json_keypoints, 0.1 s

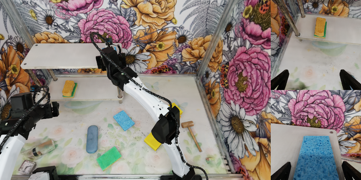R 507 45 374, 95 19 -26, 20 -98 0, 93. L 290 340 243, 77 10 -64, 13 -99 0, 93. Camera -139 -68 880, 64 -2 -77, -1 -100 1
{"right": {"points": [393.5, 22.0, 405.8, 495.8, 100.1, 373.8, 518.1, -10.6, 374.2]}, "left": {"points": [197.7, 328.7, 319.2, 296.9, 284.4, 243.0, 282.4, 396.5, 242.9]}}

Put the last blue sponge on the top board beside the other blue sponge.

{"right": {"points": [356.7, -1.3, 447.7, 460.2, 77.1, 419.7, 481.6, -34.9, 417.6]}, "left": {"points": [197.3, 311.3, 312.1, 299.2, 269.1, 238.0, 281.4, 381.9, 237.2]}}
